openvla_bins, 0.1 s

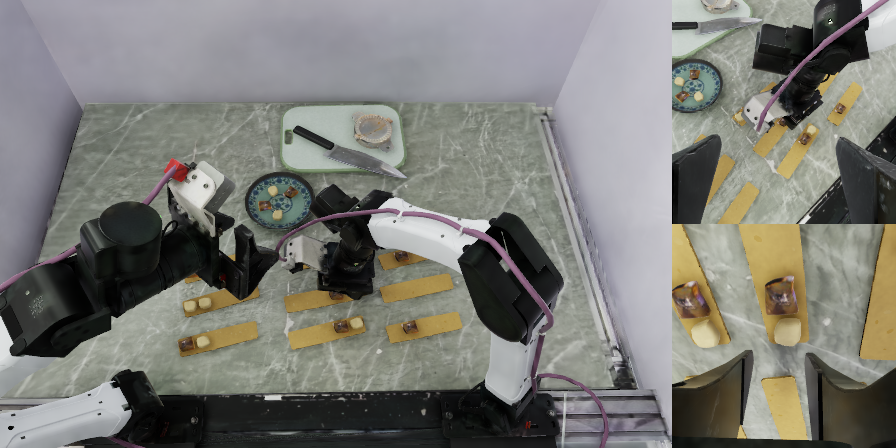R 32 117 999, -26 55 80, -6 -83 55, 40. L -116 18 693, 65 -41 64, 75 50 -44, 88. Camera 955, 3 -52 -85

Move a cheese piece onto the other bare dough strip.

128 128 128 128 128 128 115 128 128 128 128 128 128 255
